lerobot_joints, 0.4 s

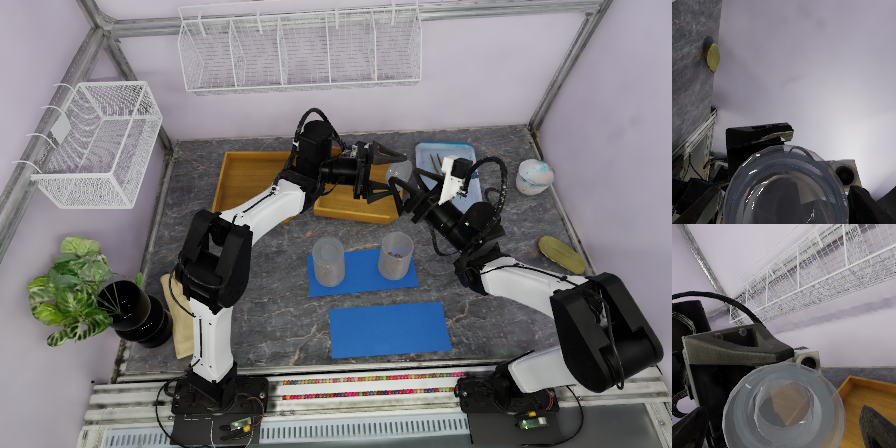R joints 22 84 35 59 -17 30, 380 -95 261, 77 62 15, 62 -65 -45, 91. L joints -29 116 88 16 63 -97, 395 -77 255, -3 -100 -9, 31 -9 95, 71. Camera -126 38 888, 53 2 -85, 0 -100 -2
{"right_j1.pos": 22.3, "right_j2.pos": 83.9, "right_j3.pos": 34.5, "right_j4.pos": 59.2, "right_j5.pos": -16.9, "right_j6.pos": 29.7, "right_grip.pos": 99, "left_j1.pos": -28.7, "left_j2.pos": 115.6, "left_j3.pos": 88.1, "left_j4.pos": 16.1, "left_j5.pos": 62.9, "left_j6.pos": -97.0, "left_grip.pos": 78}

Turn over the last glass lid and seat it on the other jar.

{"right_j1.pos": 22.3, "right_j2.pos": 84.7, "right_j3.pos": 34.7, "right_j4.pos": 59.4, "right_j5.pos": -16.9, "right_j6.pos": 29.2, "right_grip.pos": 99, "left_j1.pos": -28.7, "left_j2.pos": 115.6, "left_j3.pos": 88.1, "left_j4.pos": 16.1, "left_j5.pos": 62.9, "left_j6.pos": -97.0, "left_grip.pos": 67}
